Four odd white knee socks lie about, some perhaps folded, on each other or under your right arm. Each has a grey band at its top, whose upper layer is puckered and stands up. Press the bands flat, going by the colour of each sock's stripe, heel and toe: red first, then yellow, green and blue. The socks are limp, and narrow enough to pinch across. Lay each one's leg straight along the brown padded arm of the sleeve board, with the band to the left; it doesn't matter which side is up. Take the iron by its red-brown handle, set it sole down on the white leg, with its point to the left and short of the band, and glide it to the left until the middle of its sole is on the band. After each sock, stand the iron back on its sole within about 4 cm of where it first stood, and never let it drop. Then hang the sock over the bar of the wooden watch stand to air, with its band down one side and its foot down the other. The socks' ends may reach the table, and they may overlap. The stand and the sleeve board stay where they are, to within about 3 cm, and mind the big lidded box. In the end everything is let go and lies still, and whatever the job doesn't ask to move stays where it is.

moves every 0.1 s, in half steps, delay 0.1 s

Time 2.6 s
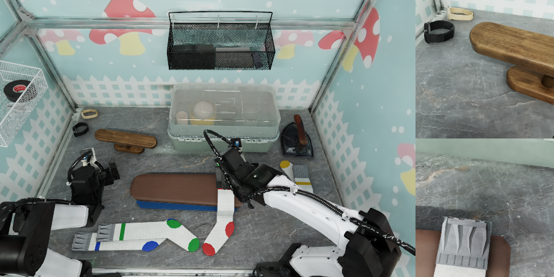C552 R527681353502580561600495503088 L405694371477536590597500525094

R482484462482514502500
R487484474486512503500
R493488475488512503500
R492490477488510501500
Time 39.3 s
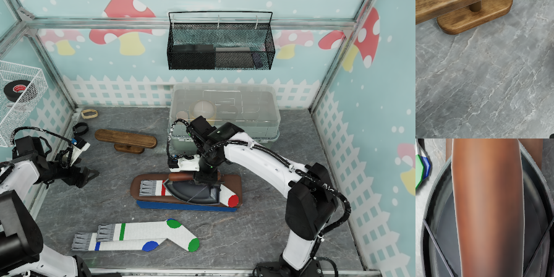C552 R496682348472596503503497600027 L400690364538576553582499443090

R415548485479504494490
R409548484479502494490
R407552482479502492490
R409554482479502488490
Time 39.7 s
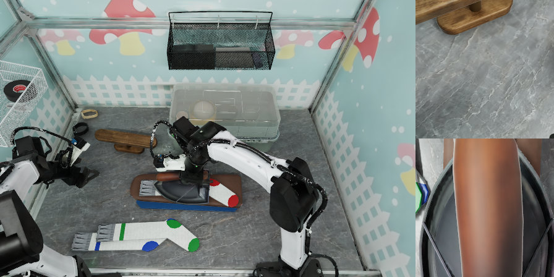C552 R484683348473596503503498600027 L400690364538576553582499443090

R413556485479502486490
R415560483480502484490
R428560480480502482490
R440562478480504482490
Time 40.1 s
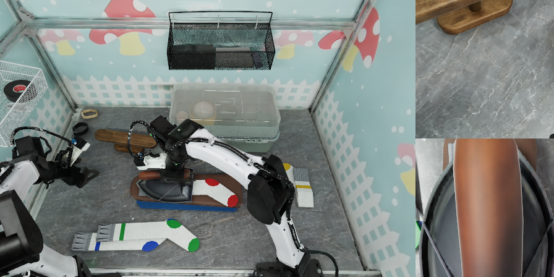C552 R470683350472596503502498600027 L400690364538576553582499443090

R456562475480504480490
R468564475480504480490
R477566473480504480490
R481566472480502480490
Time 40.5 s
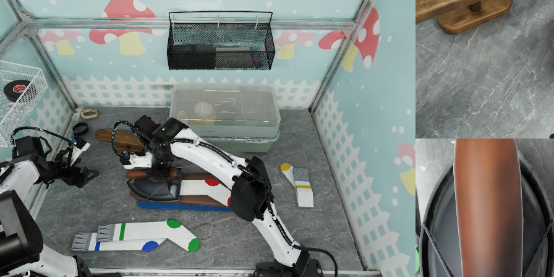C552 R460683351472596502503498600027 L400690364538576553582499443089

R487550474483502486490
R490534477487500493490
R492514479490500499490
R488496483493500507490
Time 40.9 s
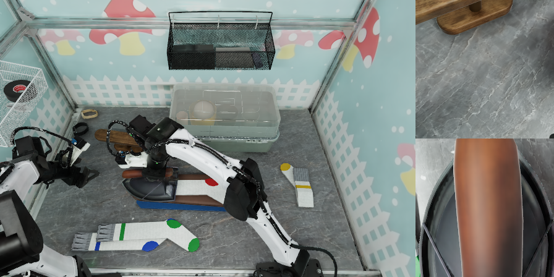C552 R458683351472596502503498600027 L400690364538576553582499443089

R497474486493500509490
R507454487493500511490
R518438486493500509490
R528422483493500509490
